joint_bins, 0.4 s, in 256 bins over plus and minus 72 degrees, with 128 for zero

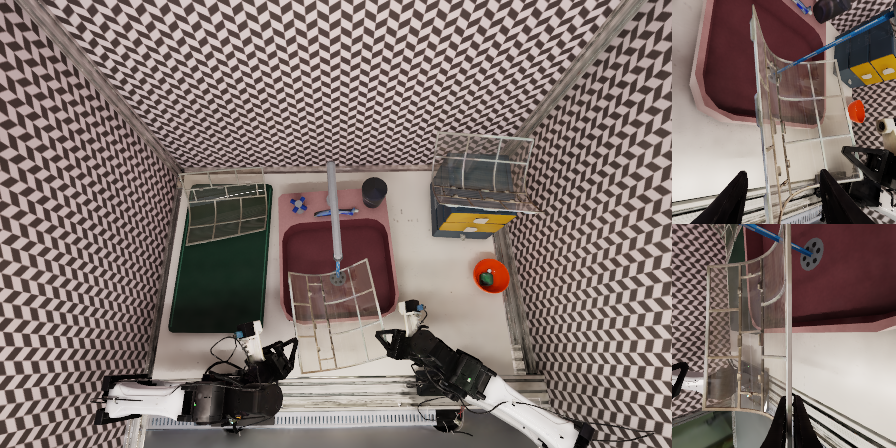R joints 55 38 33 -33 -7 68, 129 -87 177, 34 71 -61, -1 -65 -76, 2. L joints -91 37 53 -69 -39 -97, 109 152 243, 62 -47 -63, 10 -74 66, 51. Camera 89 27 1150, 35 0 -94, -1 -100 0

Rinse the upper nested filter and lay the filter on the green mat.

128 127 127 129 128 128 0 127 128 128 128 128 127 141
